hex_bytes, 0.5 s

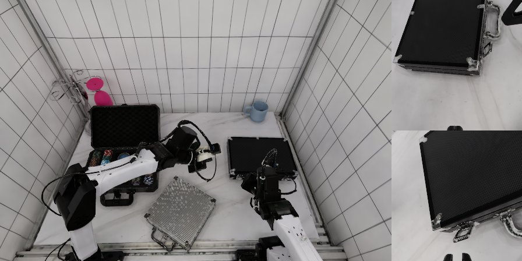R 211 753 398, -9 63 78, 85 46 -27, 8. L 48 693 443, 70 64 30, 14 28 -95, 0. Camera 881, 0 76 65, 100 1 0

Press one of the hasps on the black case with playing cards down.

7BE7D38047BF7C55EBE8E8A0683AD47628A56ABFFF
